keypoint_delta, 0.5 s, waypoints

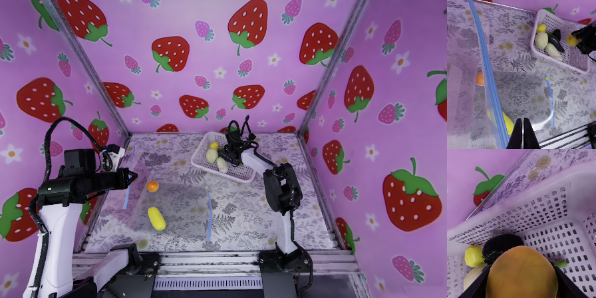R 78 779 618, 8 74 67, 73 41 -54, 65. L -328 581 345, 35 72 60, 93 -34 -13, 3. Camera 900, 0 78 63, 100 0 0

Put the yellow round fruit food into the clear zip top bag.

R500471493528505488468475534 L500500500496502500504499499
